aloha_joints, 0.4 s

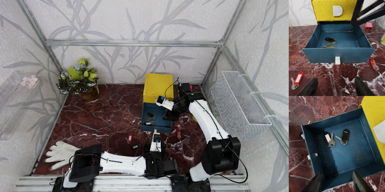R joints 9 89 80 -64 -27 -55, 321 -185 200, 20 48 -86, 92 -40 -1, 55. L joints -85 119 85 -33 -69 -65, 189 -119 147, 94 -7 -35, -8 -100 -1, 64. Camera -108 -49 898, 63 -1 -78, 0 -100 1
[-1.488, 2.080, 1.480, -0.575, -1.199, -1.134, 0.70, 0.150, 1.553, 1.390, -1.120, -0.465, -0.956, 0.60]

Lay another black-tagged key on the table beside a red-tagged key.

[-1.489, 2.080, 1.480, -0.575, -1.200, -1.134, 0.70, 0.190, 1.549, 1.304, -0.933, -0.483, -0.823, 0.61]
